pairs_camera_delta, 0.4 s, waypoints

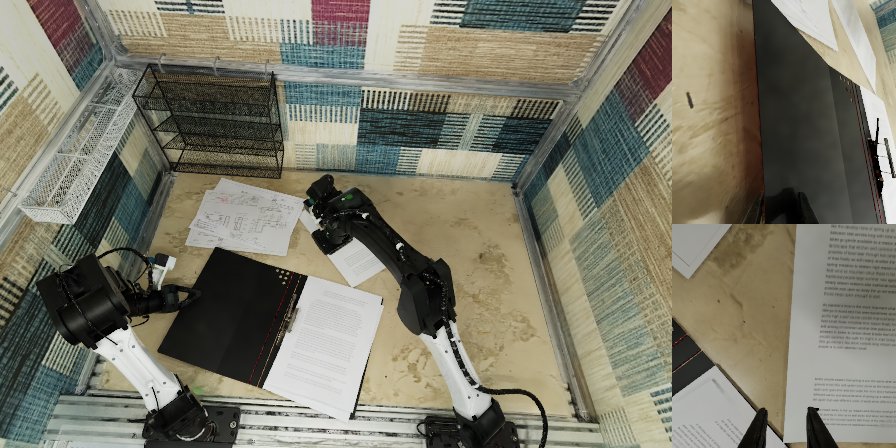R -14 55 1018, -14 37 92, 80 -50 33, 24. L -370 183 1008, 75 -6 66, 64 -18 -75, 18. Camera 967, 3 -57 -82

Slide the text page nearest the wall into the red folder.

R: position x=+13 y=+8 z=-1 rotation rx=-4.4 ry=+2.1 rz=+2.0 grip=+1 | L: position x=+0 y=+0 z=+0 grip=-4
